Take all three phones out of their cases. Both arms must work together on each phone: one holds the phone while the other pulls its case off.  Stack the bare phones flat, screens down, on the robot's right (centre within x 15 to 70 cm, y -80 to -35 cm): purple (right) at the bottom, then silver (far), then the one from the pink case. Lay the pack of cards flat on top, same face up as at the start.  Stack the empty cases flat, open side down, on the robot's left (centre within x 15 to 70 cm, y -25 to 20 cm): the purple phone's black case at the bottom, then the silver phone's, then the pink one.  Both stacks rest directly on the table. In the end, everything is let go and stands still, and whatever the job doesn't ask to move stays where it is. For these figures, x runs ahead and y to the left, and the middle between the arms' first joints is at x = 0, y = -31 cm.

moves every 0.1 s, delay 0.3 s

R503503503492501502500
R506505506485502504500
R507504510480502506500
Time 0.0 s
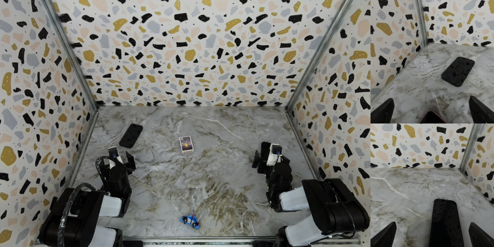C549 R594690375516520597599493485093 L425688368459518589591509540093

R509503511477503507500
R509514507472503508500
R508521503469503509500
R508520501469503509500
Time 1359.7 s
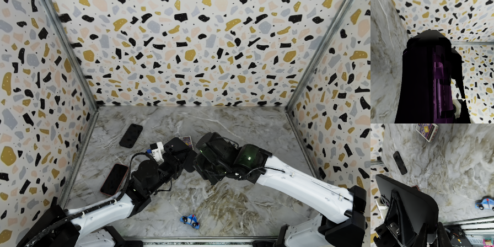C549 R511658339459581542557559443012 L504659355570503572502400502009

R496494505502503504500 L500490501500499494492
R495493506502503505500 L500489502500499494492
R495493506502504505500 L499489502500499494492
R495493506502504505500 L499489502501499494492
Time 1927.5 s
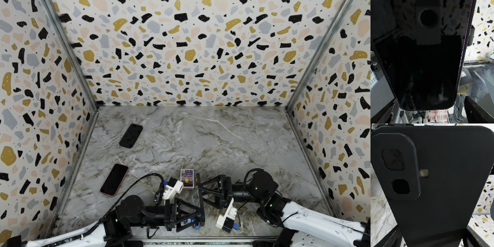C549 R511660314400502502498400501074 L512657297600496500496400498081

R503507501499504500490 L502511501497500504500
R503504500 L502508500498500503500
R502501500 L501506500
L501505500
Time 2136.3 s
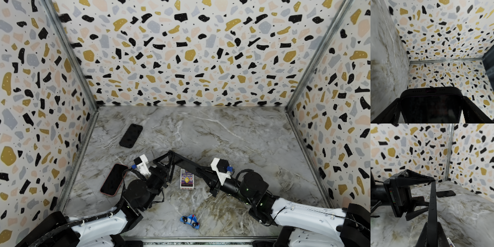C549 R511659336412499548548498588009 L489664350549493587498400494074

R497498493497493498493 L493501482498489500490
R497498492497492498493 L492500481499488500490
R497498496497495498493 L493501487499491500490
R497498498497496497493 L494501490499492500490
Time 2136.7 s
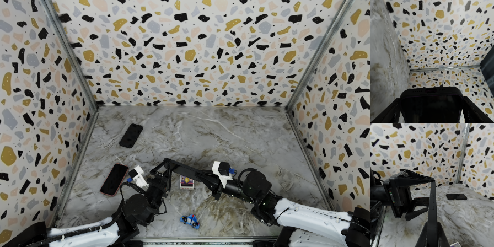C549 R510658331407498536536497593009 L486663342537493592499400493074

R497498499497496497493 L495501490499492499490
R497498499497496497493 L495500490499492499490
R497498499497497497493 L495500491499493500490
R498498500497497497493 L495499493500493499490
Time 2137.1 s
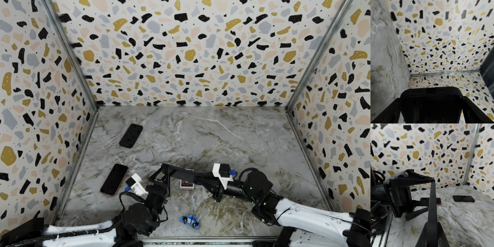C549 R509657328404498528528497596009 L485662337530493595499400493074

R498498500497497497493 L496500493500493500490
R498498500497497497493 L496500493500493499490
R498499501497498497493 L495499494499494498490
R498500503496500497493 L496500497499496498490
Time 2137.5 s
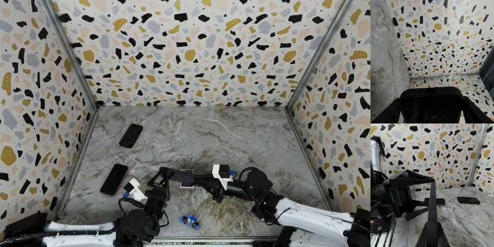C549 R508656326403498523523497597009 L484661333525493597500400492074

R498500504496501497493 L497502500499497499490
R499500505497501497493 L498502501499497499490
R499500505497501497493 L498502501
R499501505496502497493 L498503501499497499490
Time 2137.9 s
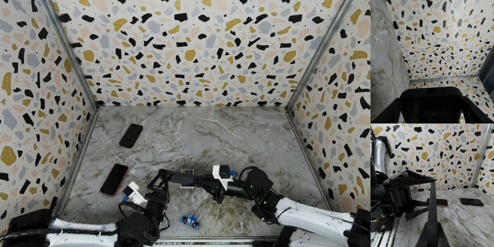C549 R508656325402497520520496598009 L483661332522492597500400492074

R499501504496502497493 L499503501
R500502504497502498493 L499502501
R501503504497502498493
R501503503497502499493
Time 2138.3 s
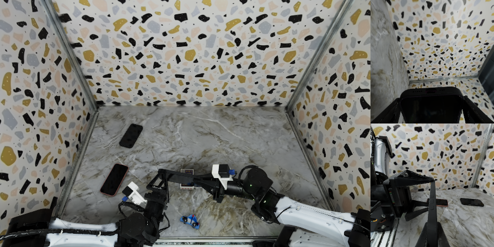C549 R508655325402498519520496598009 L483660332521492597499400492074

R501503503497502499493
R501503503497502499493
R501503503
R500503503
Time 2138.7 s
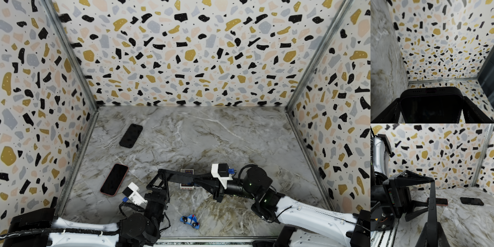C549 R508655325402500520520497598008 L483661332520492598497400492074

R500503503
R500503502
R500502502
R500502502
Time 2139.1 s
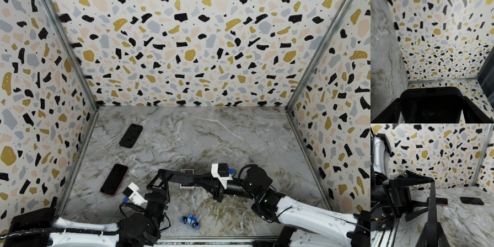C549 R508655325402500520520497598008 L483661332520492598497400493074

R500502502
R501502502
R501502502 L501499505500501502490
R501502502 L502499510500503502490
R500502502 L505498514501504503490
R500502500 L505498516501505503490
R500503497 L506497516501504503490
R499503495499496500493 L506497516501505504490
R498503492499495500493 L506496515501504504490
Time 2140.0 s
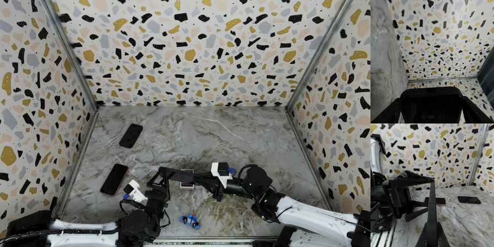C549 R508655327403500524524497597008 L483661334522492597497400492074

R497503489499493500493 L506495515501504503490
R496503487499492500493 L505495514501504504490
R495503485499491500493 L505492514502504503490
R495504483499490499493 L505492514502504503490
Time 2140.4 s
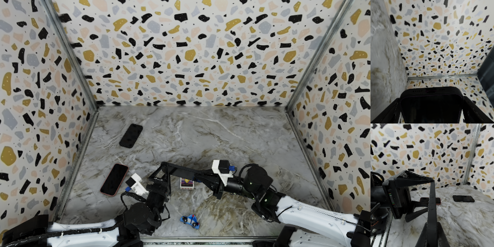C549 R509655330404500529529497596008 L485661339527492596496400492074

R494504481499489499493 L505491515502504502490
R493504479499488499493 L505490515503504502490
R492504477499487499493 L505489515503504502490
R491504475500486499493 L505488514503503502490
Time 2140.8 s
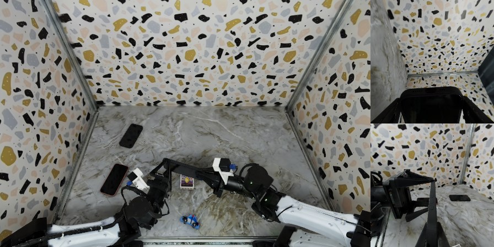C549 R510655332405499533533498594009 L486660342532492594497400493074

R490504472500484499493 L505487514504503502490
R489504470500483499493 L505486514504503502490
R488504469500482499493 L505485513505503502490
R487503466501481499493 L504484512505502502490
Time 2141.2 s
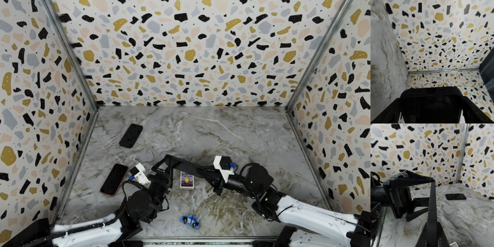C549 R511655334407500537537499593009 L488660345537493593496400494074

R486503464501480499493 L504483511506502502490
R486503463501479499493 L504482512506502502490
R485503462502478499493 L504481512507502502490
R484503460502477499493 L503481509507501502490
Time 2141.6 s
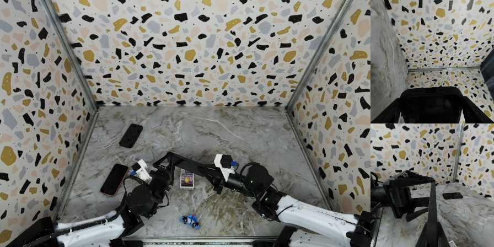C549 R512655336409500541541500591009 L489661348540494591496400495074

R484503459502476499493 L502482507507500502490
R483503458502476499493 L501483505506499502490
R483502457502475499493 L501484505506499503490
R483502457502475499493 L501484505506499503490
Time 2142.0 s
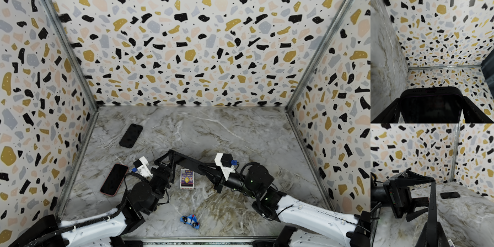C549 R513655337410500543543500590009 L490661350542494590496400495074

R483502457502475499492 L501484505506499503490
R482502457502475499493 L501484505506499503490
R483502457502475499492 L501484505506499503490
R482502457502475499492 L501484505506499503490
R483502457502475499492 L501484505506499503490
R483502457502475499492 L501484505506499503490
R483502457502475499492 L501484505506499503490
R483502457502475499492 L501484505506499503490
R483502457502475499492 L503483508507501503490
R482502457502475499492 L505481512507502503490
R482502457502475499492 L507480515507503503490
R482502455503475499492 L508477516508504503490
R480502453503473499492 L506478512508502503490
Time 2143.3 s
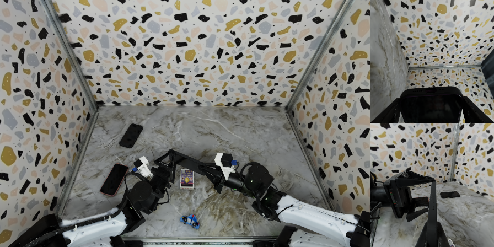C549 R513655338410500543543500590009 L490661351543495590497400496074

R479502451503472499492 L505478512508502503490
R478502449504470499492 L505477511509502503490
R478502448504470499492 L506477512509503502490
R477502447504470498492 L507476512509502502490
